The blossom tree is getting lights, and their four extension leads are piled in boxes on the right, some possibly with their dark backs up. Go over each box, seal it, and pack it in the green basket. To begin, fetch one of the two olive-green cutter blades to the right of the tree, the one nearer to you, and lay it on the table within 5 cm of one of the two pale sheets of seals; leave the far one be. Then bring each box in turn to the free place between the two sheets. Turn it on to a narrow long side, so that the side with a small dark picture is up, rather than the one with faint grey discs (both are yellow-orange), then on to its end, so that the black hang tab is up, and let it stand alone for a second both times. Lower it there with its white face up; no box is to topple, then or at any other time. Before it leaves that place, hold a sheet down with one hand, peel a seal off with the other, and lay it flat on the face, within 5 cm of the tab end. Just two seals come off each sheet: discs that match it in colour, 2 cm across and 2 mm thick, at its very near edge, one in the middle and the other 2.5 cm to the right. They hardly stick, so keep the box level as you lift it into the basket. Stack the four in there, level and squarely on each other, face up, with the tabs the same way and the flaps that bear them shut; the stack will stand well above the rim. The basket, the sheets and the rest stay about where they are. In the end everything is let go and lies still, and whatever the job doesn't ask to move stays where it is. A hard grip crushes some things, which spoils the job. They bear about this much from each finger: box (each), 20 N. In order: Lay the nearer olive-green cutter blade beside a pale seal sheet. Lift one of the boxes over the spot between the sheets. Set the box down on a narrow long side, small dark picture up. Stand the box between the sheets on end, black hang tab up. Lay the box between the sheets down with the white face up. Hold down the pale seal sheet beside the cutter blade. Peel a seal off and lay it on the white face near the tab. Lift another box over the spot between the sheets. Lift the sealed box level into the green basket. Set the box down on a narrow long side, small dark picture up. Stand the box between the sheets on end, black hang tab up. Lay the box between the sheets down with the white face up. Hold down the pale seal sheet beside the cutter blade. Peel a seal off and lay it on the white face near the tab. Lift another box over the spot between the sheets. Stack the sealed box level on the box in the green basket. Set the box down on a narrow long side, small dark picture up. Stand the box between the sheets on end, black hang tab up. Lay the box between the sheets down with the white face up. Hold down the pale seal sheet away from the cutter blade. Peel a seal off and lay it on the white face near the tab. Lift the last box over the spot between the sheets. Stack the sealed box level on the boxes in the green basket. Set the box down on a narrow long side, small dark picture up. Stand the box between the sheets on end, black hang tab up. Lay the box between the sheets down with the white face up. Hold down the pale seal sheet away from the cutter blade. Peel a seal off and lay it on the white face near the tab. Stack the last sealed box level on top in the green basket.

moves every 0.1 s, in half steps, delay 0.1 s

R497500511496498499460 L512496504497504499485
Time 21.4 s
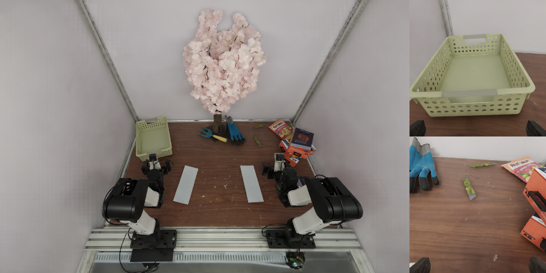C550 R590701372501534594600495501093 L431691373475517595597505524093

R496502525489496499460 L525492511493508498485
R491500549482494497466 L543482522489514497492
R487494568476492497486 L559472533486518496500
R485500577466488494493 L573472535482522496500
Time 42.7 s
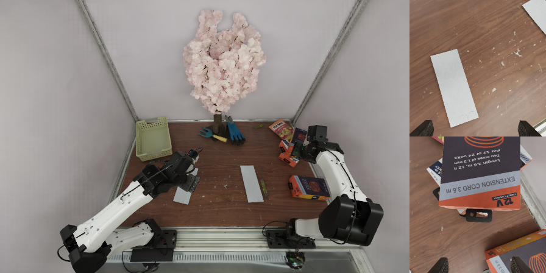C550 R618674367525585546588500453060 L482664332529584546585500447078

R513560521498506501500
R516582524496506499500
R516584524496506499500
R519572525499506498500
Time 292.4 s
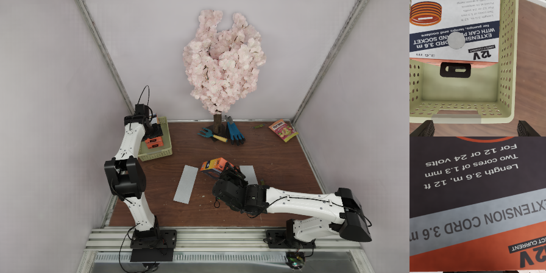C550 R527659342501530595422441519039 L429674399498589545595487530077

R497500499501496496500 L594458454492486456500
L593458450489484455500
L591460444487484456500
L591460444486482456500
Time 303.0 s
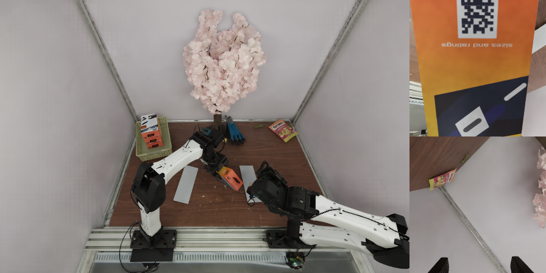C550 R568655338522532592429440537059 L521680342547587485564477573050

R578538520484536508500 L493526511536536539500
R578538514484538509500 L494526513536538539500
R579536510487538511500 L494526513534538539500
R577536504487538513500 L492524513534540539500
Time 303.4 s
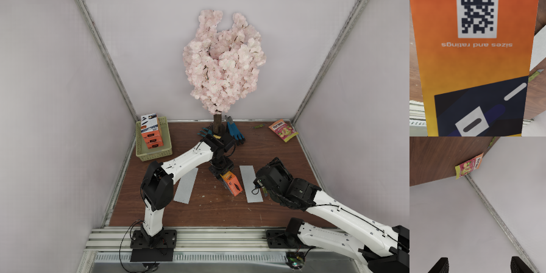C550 R583658343542537583442441556059 L524685341532594490580479556050

R578534499488538515500 L492522515534540539500
R574532494490536514500 L490522514534542539500
R567532492490534514500 L490520516534542539500
R539526491493520511500 L485512518529530530500
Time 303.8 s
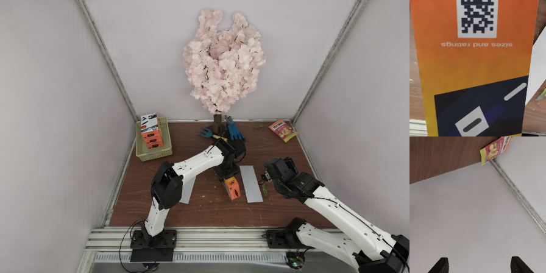C550 R596661344558543570460440570059 L527690339516599496592486535050

R525522492492512509500 L485512520527526529500
R516518492494510508500 L486512521527526529500
R512518492496506508500 L488522521526524527500
R506514494496504506500 L487528519522520522500
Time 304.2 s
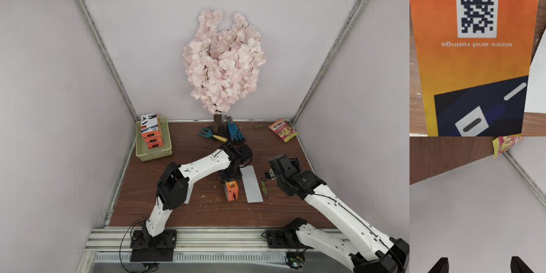C550 R602663343563545563469440574059 L528693339506600503598493521050

R500512494496500506500 L485520520518512517500
R500512494 L482520523515506514500
R500512494 L482520523513504513500
R498510494 L484524520512502511500
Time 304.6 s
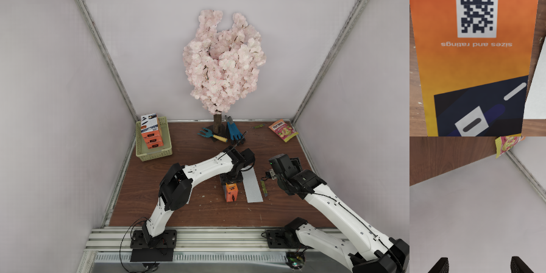C550 R602664343563546563470440574059 L528696339503600507599496514050

R500510494 L483522518510502511500
R500508494 L484520520510502511500
R501504496 L485518520511502509500
R501504497 L485518518511502509500
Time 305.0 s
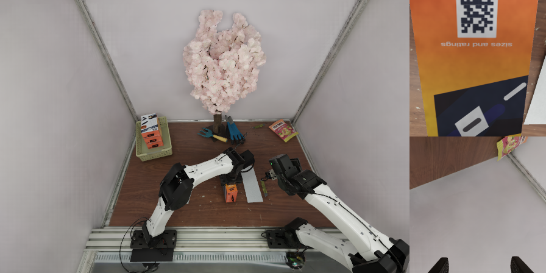C550 R602664343562548562471441575059 L528699339503600507599497514050

L483518518510500511500
L483510518509500509500
L484506520511500509500
L483506518509500509500
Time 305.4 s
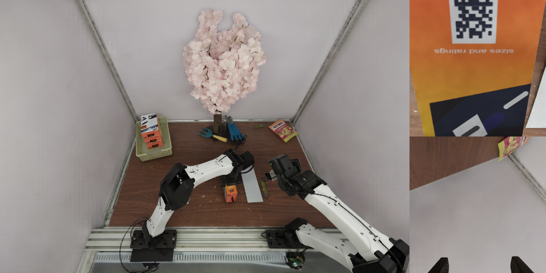C550 R602665342562549562471441575059 L528701339502600507599497513050

L483506518509500509500
L483504518509500509538
L483504518509500509538
L484504514509502509521
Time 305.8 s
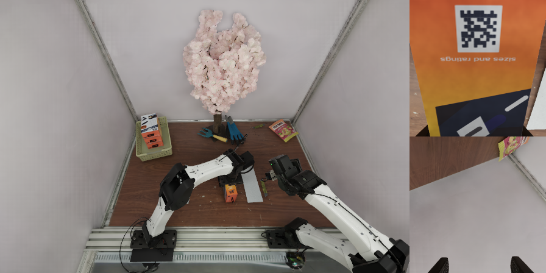C550 R602665342562549562471441575059 L528701339502600508599497513077

L487504511507502508500
L492504507504500505500
L497502503
hold
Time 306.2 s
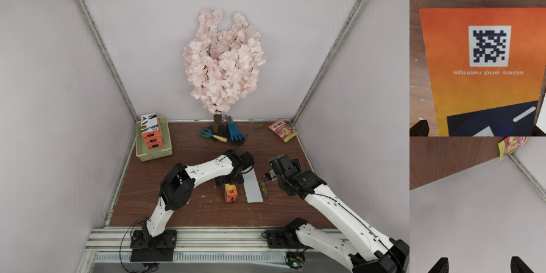C550 R602665342562549562471441575059 L526702341499599512599500513087

hold
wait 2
L501500496506500500500
L502498493513500502500
L502498493527500504500
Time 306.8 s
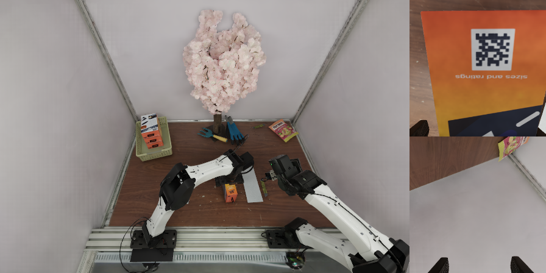C550 R602665342562549562471441575059 L526703341497599513599501513087

L510488492536500501500
L513478496544498498500
L516462503550496492500
L518454509553494489500
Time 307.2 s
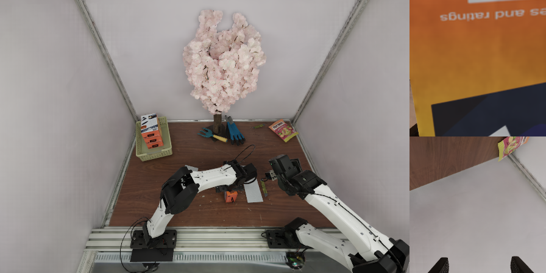C550 R602665342562549562471441575059 L525708337490596525599508510087

L516454510553494489500
L516456511554494491500
L514458510552494491500
L512458511546494491500
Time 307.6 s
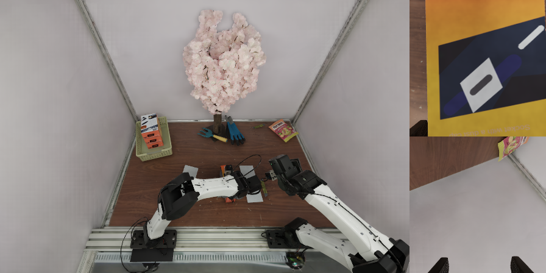C550 R602665342562549562471441575059 L526707335490588546599507510087

L510458511539494489500
L509458514528494489500
L506462513520494489500
L506464511513496489500
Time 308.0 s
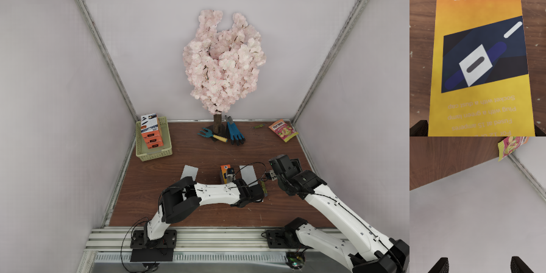C550 R602665342562549562471441575059 L527706335489581558599506511087

L505468509509498491500
L506470506509498491500
L506470504508498491500
L503472503506498492460
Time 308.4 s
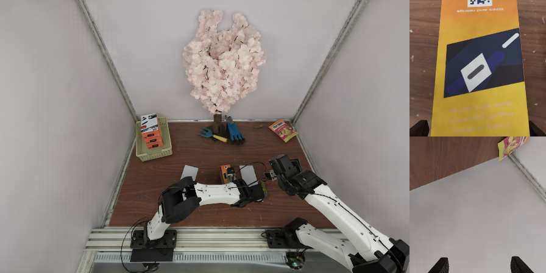C550 R602665342562549562471441575059 L527705336489579560599504512087

L503478501504500492460
L502488499503500497479
hold
hold
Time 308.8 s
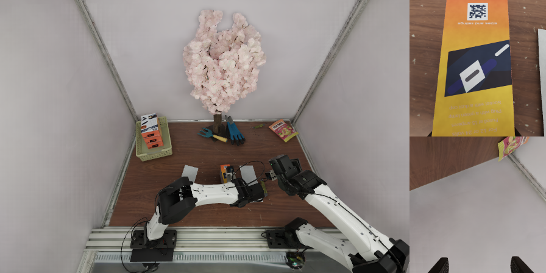C550 R602665342562549562471441575059 L528701336492578562599500513050

hold
L499504503
L499504503
hold
L501504502
L501504502
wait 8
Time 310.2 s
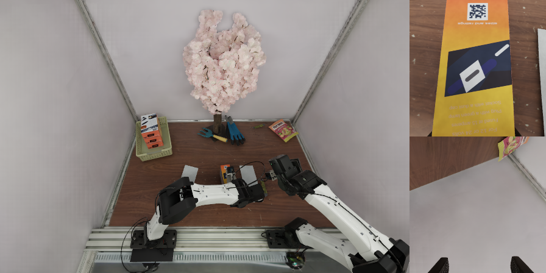C550 R602665342562549562471441575059 L528702336492578563599501513050

hold
hold
hold
R497506499499502504460 L502490499499500496500
R496512499497504511460 L501482502
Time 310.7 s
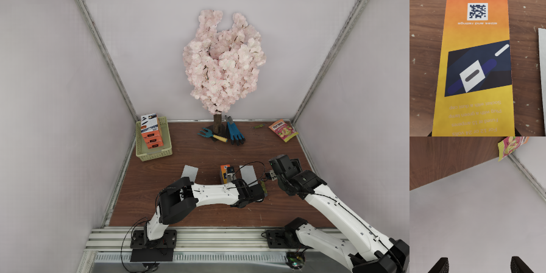C550 R602665342562549562471441575050 L528702336492578563599501513050

R491526499492506521464 L501462502493496492500
R486536496487506532485 L499444504487492487500
R479542494486508540495 L496432508477486480500
R473542494488510546500 L489428506467482475500
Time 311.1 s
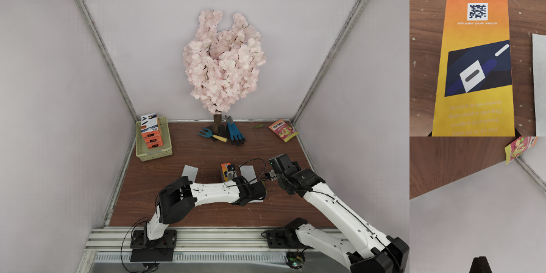C550 R602669342561555558478442578001 L529698338492579561599499514050

R468542494487510551500 L487432504459480471500
R467544490487512551500 L485438501456478468500
R465542489487514551500 L488448496451478468500
R462542487485514551500 L489456491451478466500
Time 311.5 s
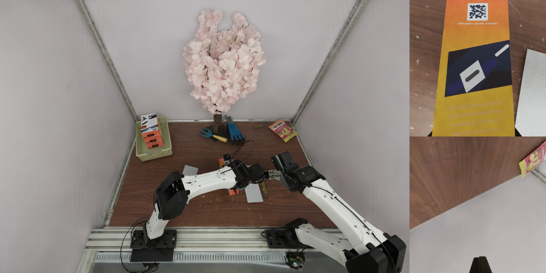C550 R600675341552569550495444583001 L529689343496587549596490527050

R461542485485516551500 L491462491450478464500
R461540484485518551500 L494466489450480464500
R456540483485518551500 L496468489449480462500
R454538484485518549500 L501466489449480460500
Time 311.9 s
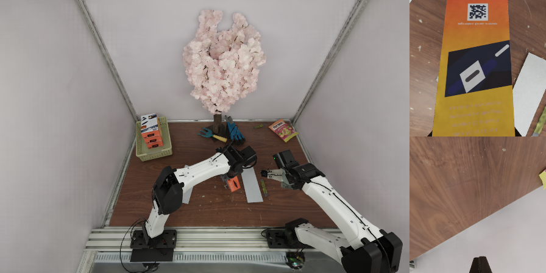C550 R597681339541581541513450586001 L526684346503595531589483542050

R454536484485520549500 L503472489449480460500
R454536482485522549500 L505476490449480460500
R453538480482522548500 L507484489447480461500
R453538478482522548500 L509490489447480461500
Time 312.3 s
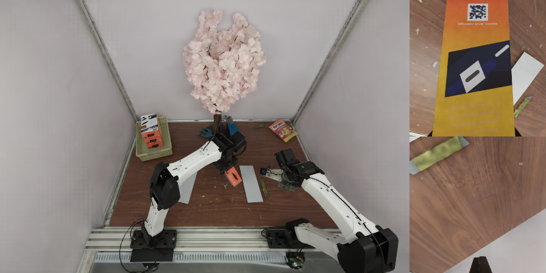C550 R593687337528590533531459586001 L524680350517598513580479556050

R452540476480524547500 L511496490447480461500
R453542473480524547500 L513496489447480461500
R456540475480522542500 L516496491448480458500
R458534476483518537500 L516494492448480458500
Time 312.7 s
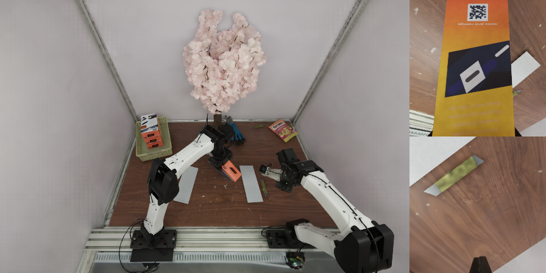C550 R589691335514596524548472583001 L522680353530595497568481570050

R465522484489512529500 L515496495449480456500
R471516489490508522500 L515500495448478456500
R477510493493506517500 L515508493448478456500
R479508494494504513500 L516510492447478454500
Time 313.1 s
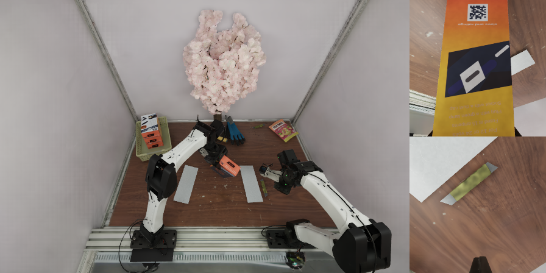C550 R587694333506598520555480581001 L520681356545588484556486582050

R483508493494502513500 L518512492449480456500
R483506493495502510500 L519512494451480455500
R487506494494502508500 L521514493460486461500
R490504495496500506500 L520514491468490466500
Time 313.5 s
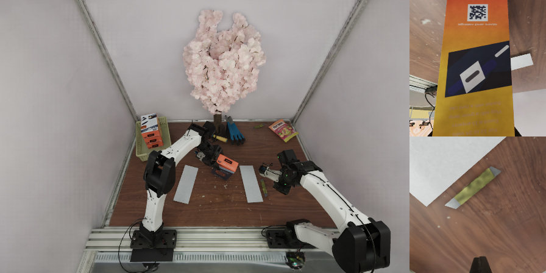C550 R585695333503598519557483581001 L519686358559577475544496590050

R494502496 L522508491475494470500
R497500497 L521506487481496475500
L519502487484498478500
L515504487485498482500
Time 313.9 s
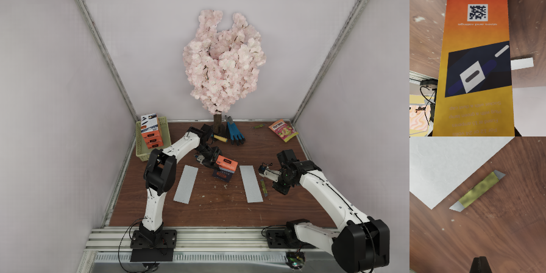C550 R584695333501598517557485581001 L520690358565571472541499591050

L515504487486498484500
L512506485486498484500
L512506485486500484500
L510506484487500485500
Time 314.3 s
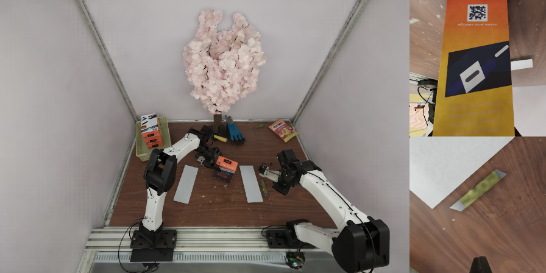C550 R584695332501599517557486581001 L521691359566570472540498592050

L509504482487500487500
L509502482485500488500
L507502483486500490500
L506500481486500490500
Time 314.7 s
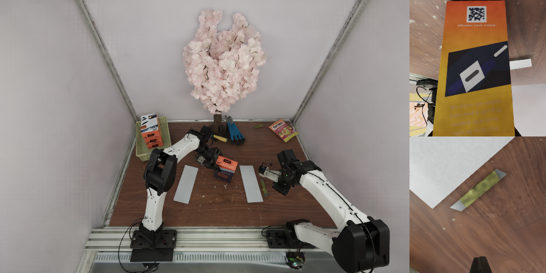C550 R584695332501599517557486581001 L521692359567569473540497592050

L506500481486500490500
L507498483487500492500
L506496487489500493500
L506494492494502494500
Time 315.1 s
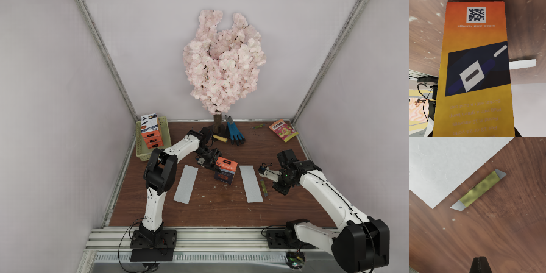C550 R584695332501599517557486581001 L521693357569566470539500592050

L504494492496502495500
L503494495
L501494497
L499496498
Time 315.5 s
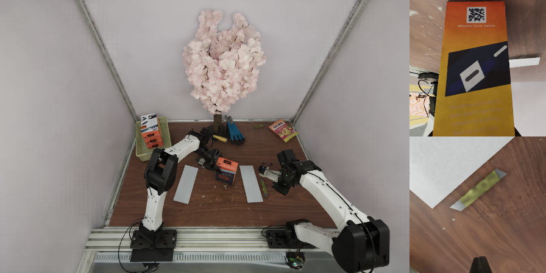C550 R584695332501599517557486581001 L522692357570564469540502592050

hold
hold
hold
hold
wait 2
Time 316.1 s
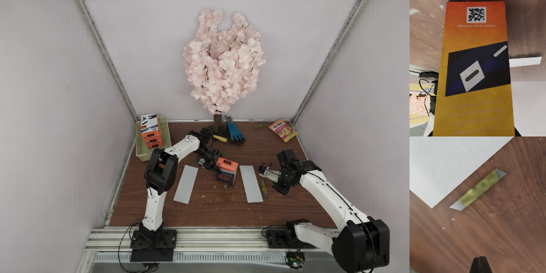C550 R584695332501599517557486581001 L522692356570564468540502592050

hold
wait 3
R496498499499504504500 L501498502500498500538
R492496496497508509500 L501498502500500500538
R483494493493514517500 L501498502500500500521
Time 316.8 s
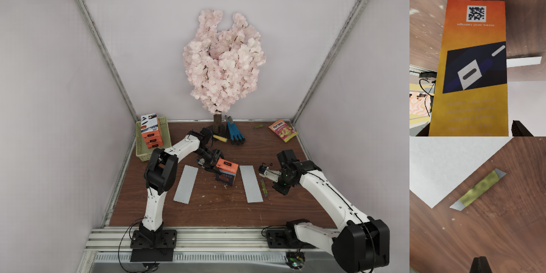C550 R584695332501599517557486581001 L522692356570564468540502592077

R476492491490520527500
R470490491485524532500 L492498507
R466490488482526535500 L482500510
R462490487483526537500 L466502518
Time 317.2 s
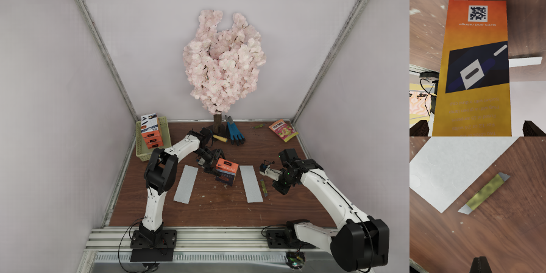C550 R582694332493599513565495576001 L521692356570564468540502592087

R460488486482528540500 L454502526
R460488486482528540500 L446504526503502501500
R458486489482528540500 L442506523
R459486490482528540500 L447508511508510506500
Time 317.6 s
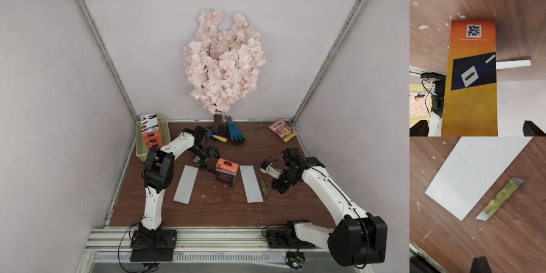C550 R578693330478597508573511567001 L514691361571564470539501592087

R460486492480530540500 L450506502513518508500
R460484494480530540500 L455498492523526511500
R460484494480528540500 L453494486531532517500
R461482496480528540500 L451490480536536520500
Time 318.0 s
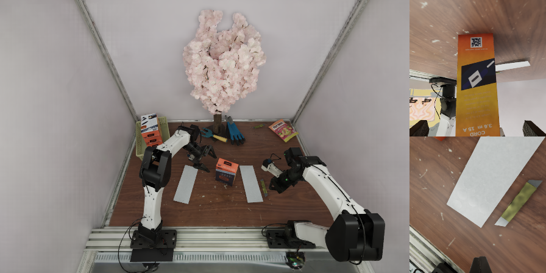C550 R574692329464593503579529555001 L508691361568566469545495589087

R461482498480528540500 L449478481543538522500
R461482498480528540500 L448466482547540520500
R462482500480528540500 L448464482549542522500
R464484499478528541500 L447470480547542522500
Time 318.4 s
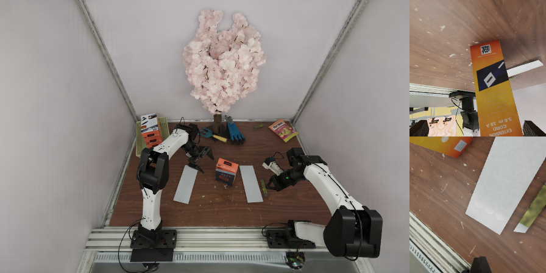C550 R570690330450586502579545541001 L502688359559575471560484579087

R466486499476528542500 L446478478546542523500
R468488498474528542500 L448482475544542525500
R468488498474528542500 L447484473542542526500
R470488499476528542500 L448484477544542525500
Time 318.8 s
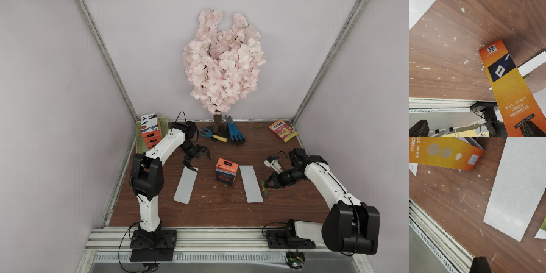C550 R567688331437577502575561526001 L496684356549585478574473562087

R472486503476526542500 L447482480544542525500
R476488504481524538500 L448482483546540525500
R478488505482520533500 L451480487546540525500
R482490502487516525500 L467480490546540525500
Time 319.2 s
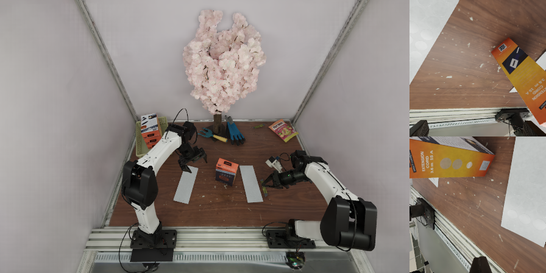C550 R565687332426567503567573511001 L490680352538591487586470541087

R486492503490510520500 L485478499547540522500
R489496499494508515500 L516478503547540522473
R491498499496506512500 L537478509547538522473
R491498497495504510500 L556474515549536522485
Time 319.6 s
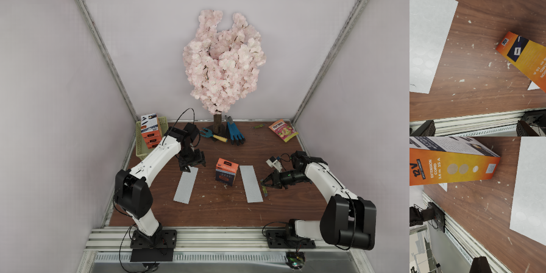C550 R564686332423563505563577506001 L490677348530595496594471517068

R492498496497504509500 L564466523551532519500
R495498497497502509500 L570458532554530516500
R497500499497502505500 L573458537554528516500
L573466537550528517500
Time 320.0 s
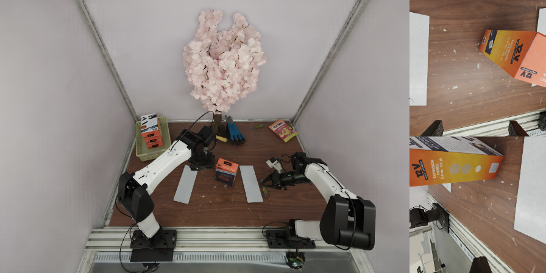C550 R563686332421561505561579503001 L502672345524597509597477492061

L571472537548526518500
L548480537539516515500
L541478535538514513500
L537478534535512511500
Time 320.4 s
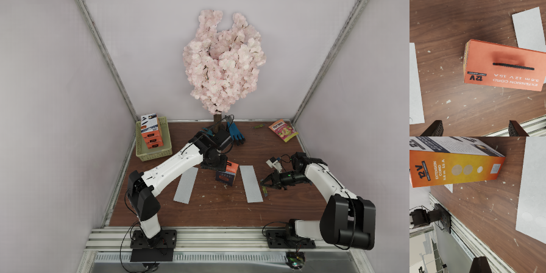C550 R563685332420560505560580503001 L513669345521596520595485474061

L541476535535512510500
L540478531532512508500
L527482531527506506500
L521484531525504504500
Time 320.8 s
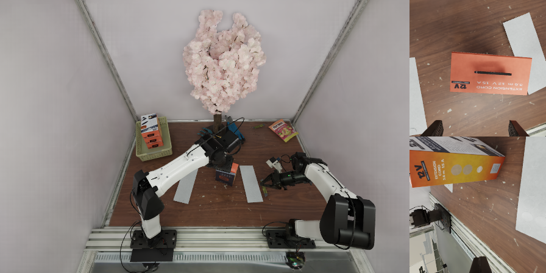C550 R563685332420560505560580503001 L518668346519594528594491466061

L520482529522504503500
L526482527524504503500
L528482527524506503500
L528484527523506505500
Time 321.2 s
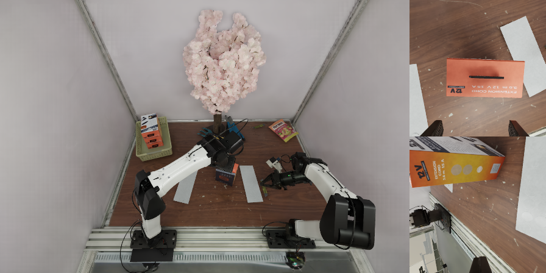C550 R563685332420560505560580503001 L520667347519593531593494463061

L522484528522502503500
L520486527520500502500
L515488525518500503500
L512488523518500503500
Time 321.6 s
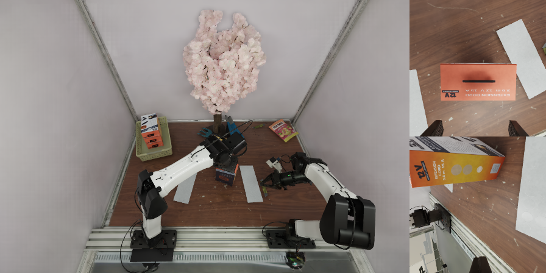C550 R563685332420560505560580503001 L522666347519592533591496460061

L512488523517500501500
L510488524515500501500
L510488524515498501500
L510490524515498501500
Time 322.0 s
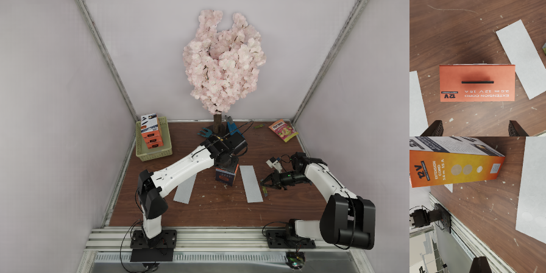C550 R563685332420560505560580503001 L522666347518592534591497459061

L509492520513498500500
L505494515510498499500
L503494509506498500500
L501498504
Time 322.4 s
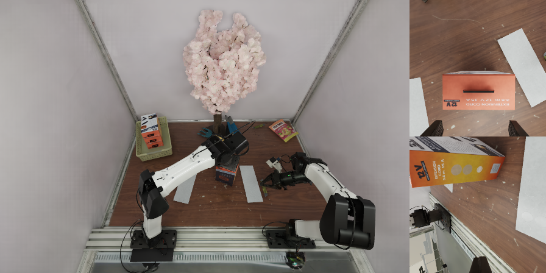C550 R563685332420560505560580503001 L523665350518590539591499459061

hold
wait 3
L503514503
L507528508
L508542512
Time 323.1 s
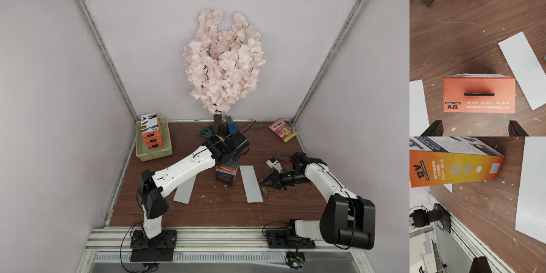C550 R563685332420560505560580503001 L524665351518589541592500460061

L506550513
L506550511
L506540511
L503534509
